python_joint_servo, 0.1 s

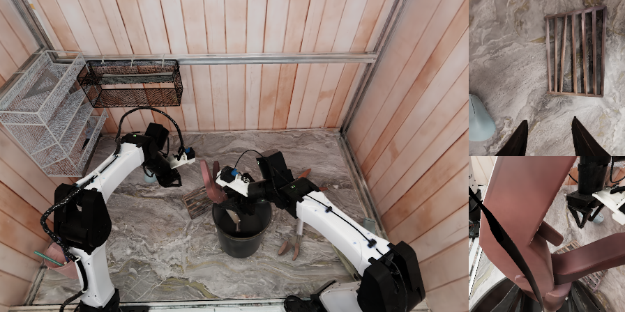R joints 29 78 62 -25 -42 -32, 261 -28 232, 14 86 -49, 99 -16 1, 45. L joints -15 114 100 -62 14 44, 409 148 120, 14 -29 -95, -88 -48 1, 46. Camera -120 -57 884, 64 -1 -77, -2 -100 -1
right.servo_j([0.507, 1.358, 1.076, -0.445, -0.740, -0.564])
right.gripper.move(0.045)
left.servo_j([-0.265, 1.996, 1.742, -1.085, 0.248, 0.768])
left.gripper.move(0.046)

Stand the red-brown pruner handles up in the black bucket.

right.servo_j([0.514, 1.366, 1.059, -0.400, -0.726, -0.556])
right.gripper.move(0.000)
